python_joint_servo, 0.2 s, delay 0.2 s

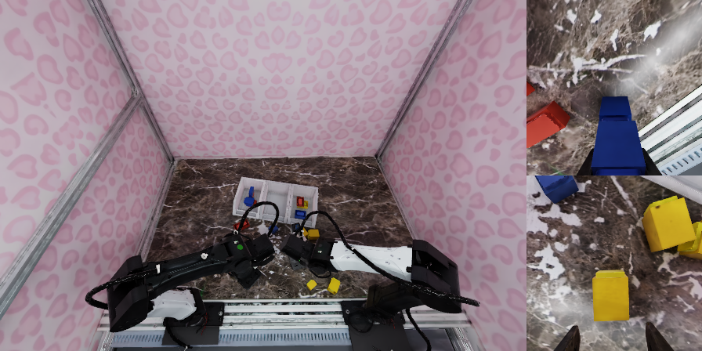R joints 64 84 47 -36 20 46, 181 -67 54, 41 10 -91, 25 -97 1, 53. L joints -62 73 50 -64 0 -17, 97 125 82, 1 -3 -100, -70 -71 2, 31. Camera -116 58 889, 64 1 -77, -1 -100 -1
right.servo_j([1.110, 1.465, 0.828, -0.627, 0.341, 0.795])
right.gripper.move(0.053)
left.servo_j([-1.077, 1.283, 0.875, -1.119, -0.001, -0.289])
left.gripper.move(0.031)

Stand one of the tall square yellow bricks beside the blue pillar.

right.servo_j([1.062, 1.580, 0.779, -0.450, 0.325, 0.744])
right.gripper.move(0.054)
left.servo_j([-1.080, 1.354, 0.871, -1.122, -0.007, -0.283])
left.gripper.move(0.000)
